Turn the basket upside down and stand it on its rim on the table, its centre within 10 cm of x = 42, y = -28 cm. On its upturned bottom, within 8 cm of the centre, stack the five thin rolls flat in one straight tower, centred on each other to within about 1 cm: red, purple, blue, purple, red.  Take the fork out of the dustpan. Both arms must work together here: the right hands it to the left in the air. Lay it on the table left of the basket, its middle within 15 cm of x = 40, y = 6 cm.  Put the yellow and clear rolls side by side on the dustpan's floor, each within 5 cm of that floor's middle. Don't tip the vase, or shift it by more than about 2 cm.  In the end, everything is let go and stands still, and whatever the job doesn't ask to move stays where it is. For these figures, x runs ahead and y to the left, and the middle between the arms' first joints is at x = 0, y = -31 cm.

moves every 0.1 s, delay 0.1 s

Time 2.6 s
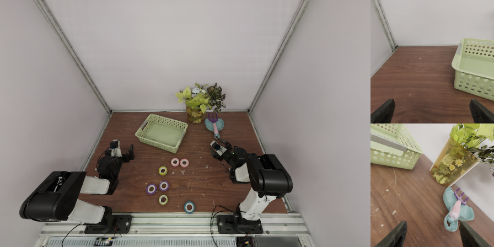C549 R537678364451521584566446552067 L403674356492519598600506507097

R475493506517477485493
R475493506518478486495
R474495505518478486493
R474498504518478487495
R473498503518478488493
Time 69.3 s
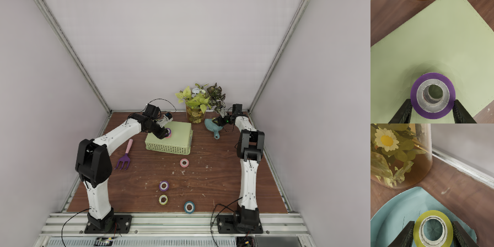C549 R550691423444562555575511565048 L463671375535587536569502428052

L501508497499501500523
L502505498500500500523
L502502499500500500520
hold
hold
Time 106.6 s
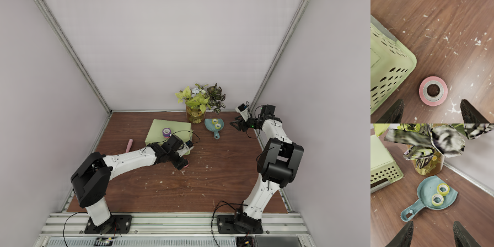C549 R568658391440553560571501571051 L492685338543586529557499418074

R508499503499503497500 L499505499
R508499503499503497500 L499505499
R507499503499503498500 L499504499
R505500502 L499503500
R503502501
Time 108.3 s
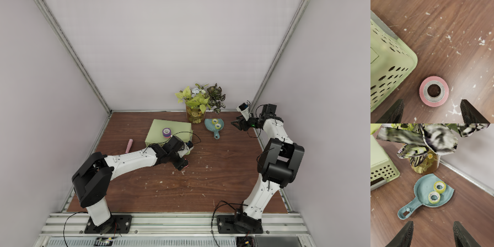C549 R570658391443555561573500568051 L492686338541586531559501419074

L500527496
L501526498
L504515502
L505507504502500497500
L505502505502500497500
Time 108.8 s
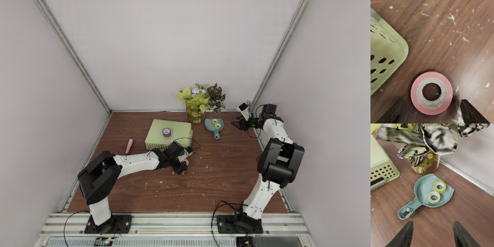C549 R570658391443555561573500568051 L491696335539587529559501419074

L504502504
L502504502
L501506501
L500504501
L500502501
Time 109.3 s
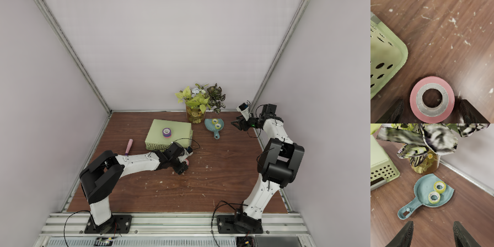C549 R570658391443555561573500568051 L492698336541586530559501419074

L500502500500500500460
L499503500500500501460
L499503500500500501460
L499502500500500501460
L499502499499500501460
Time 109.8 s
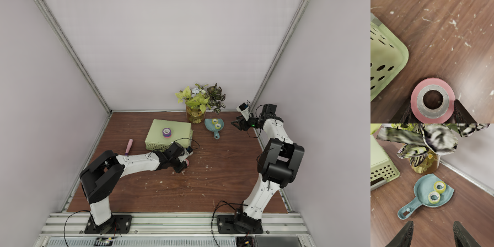C549 R570658391443555561573500568051 L492698337541586531559501419053

L499502499499500501460
L499483499
L498464499
L493442502
L490420507501498499490
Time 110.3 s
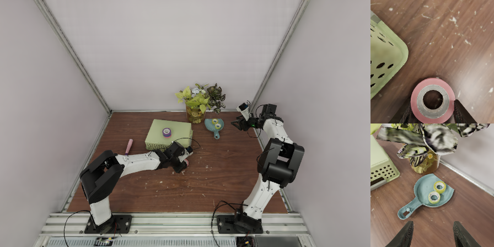C549 R570658391443555561573500568051 L491696336539588529559501419053

L493428507503499497490
L487426510503498497490
L479432508501497499490
L471431512500497500490
L466426515501496499490
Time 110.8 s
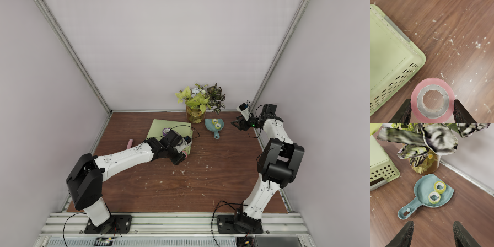C549 R570658391443555561573500569051 L489675340538587531562501421053

L462438516501496499490
L460453514501497499490
L460472514500497499490
L461479516500498499490
L475478511502500498490
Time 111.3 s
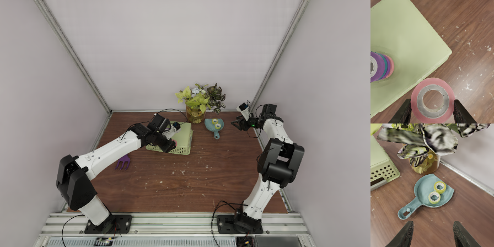C549 R570658391443555561573500569051 L474662349534588534569501427053

L484479514503501497490
L491480516504502496490
L492482520504501496490
L493486517503501497490
L497491515502502497490
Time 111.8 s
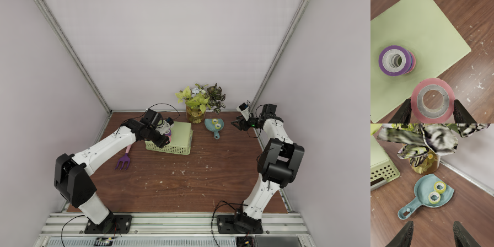C549 R570658391443555561573500569051 L467660356533588535571502429053

L501490513503503497490
L502489514503502497490
L502487514504502497490
L502487514504502496490
L502486514504502496490
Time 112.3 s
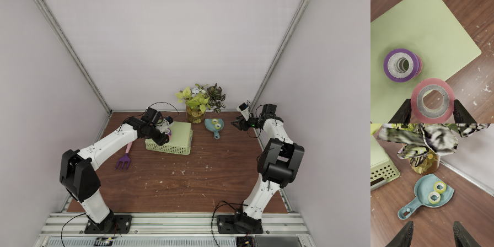C549 R570658391443555561573500569051 L466663359532588534571502429053

L502486515504501496490
L503485515504501496490
L503485511504502496490
L503484508504502496490
L502484507504502497490
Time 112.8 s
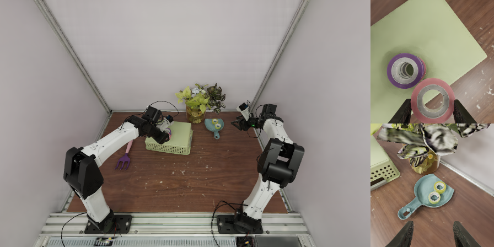C549 R570658391443555561573500569051 L466664362532588534571501429053

L502484507504501497490
L502484507504501497490
L502485506504501497490
L501486505503501497490
L501490503502501498490
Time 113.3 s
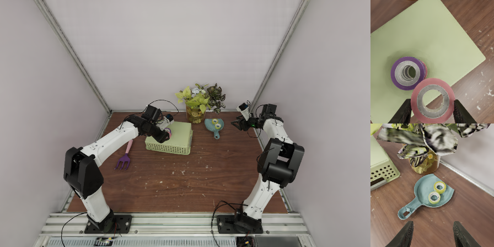C549 R570658391443555561573500569051 L466662363534587535570502429053

L501492501
L501495499
L500497498
L500498499
L500498499
L500498499
L500498499
L500498499
L500498499
L500498499
L500498499
L500498499
L498500511
L496502523
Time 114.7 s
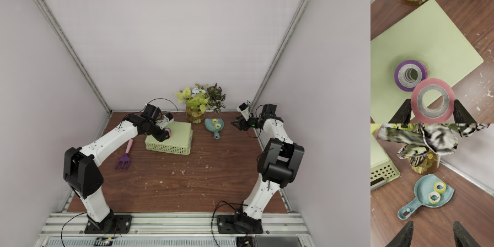C549 R570658391443555561573500569051 L467660364535586536570501428053

L494507533
L493520536
L494536522495500503490
L497540510494501503490
L500531502495502502490
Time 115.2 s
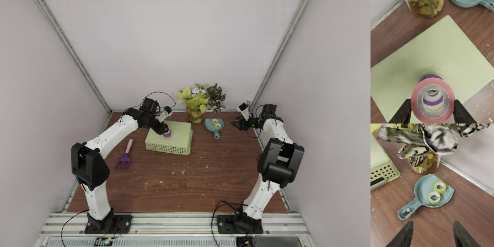C549 R570658391443555561573500569051 L465659375536585540571503429053

L501525502497501501490
L501524502497501501490
L500524502496500501490
L500522502496500501490
L500521502496500501490
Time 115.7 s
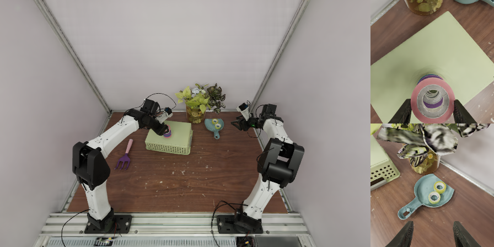C549 R570658391443555561573500569051 L465660375536585539570503428053

L499520501497500501521
L499515500497500501521
L499507500499500501519
hold
L500497501
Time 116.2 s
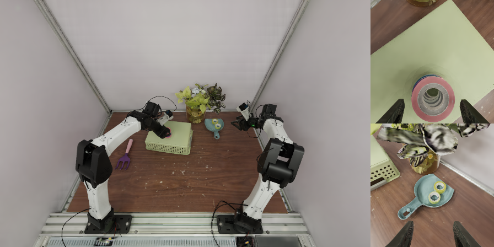C549 R570658391443555561573500569051 L465666375535587536570501428072

L500497501
L494485495
L489473490
L481467482
L475460474
L473455470
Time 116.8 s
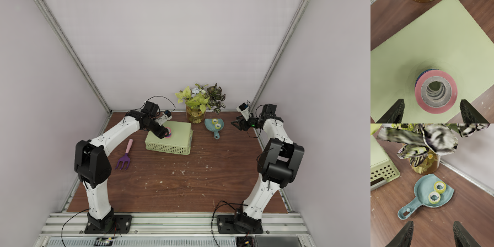C549 R570658391443555561573500569051 L462664374534587535570501429072

L473459466
L473465465
L472469463
L470468460497501501500
L469464459
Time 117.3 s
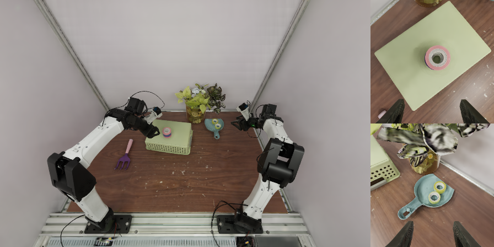C549 R570658391443555561573500569051 L451650365535585539571503429072

L479473466497502500500
L489484475497502500500
L497493483497502500500
L500496488
L500495490
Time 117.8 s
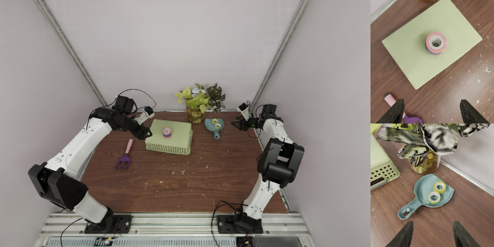C549 R570658391443555561573500569051 L445643358535586537570502429072

L500494491
L500494492
L500493494
L501493497
L501495499
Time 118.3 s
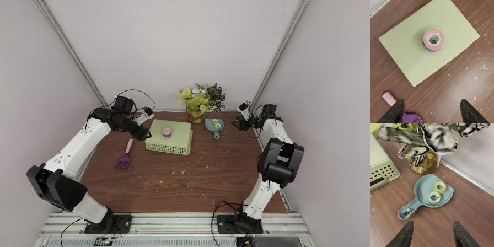C549 R570658391443555561573500569051 L444643356535587535570501428072

L501498501
hold
L501499502
hold
hold
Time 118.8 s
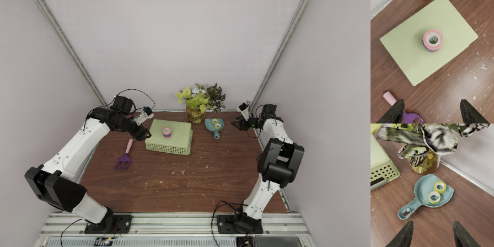C549 R570658391443555561573500569051 L444642356535586536570501428072

hold
hold
hold
hold
hold
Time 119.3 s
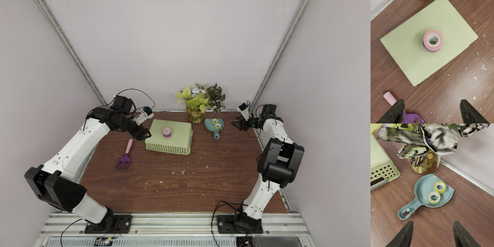C549 R570658391443555561573500569051 L444642356535586536570501428072

hold
hold
hold
hold
hold
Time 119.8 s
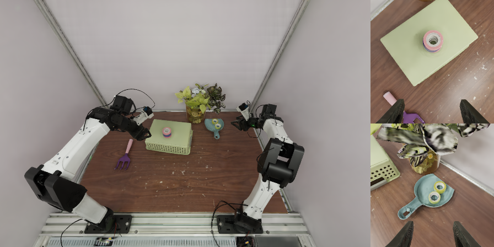C549 R570658391443555561573500569051 L444642356535586536570501428072

hold
hold
hold
hold
hold
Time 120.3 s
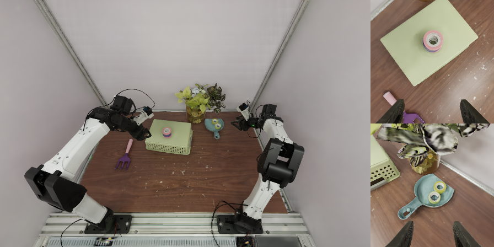C549 R570658391443555561573500569051 L444642356535586536570501428072

done
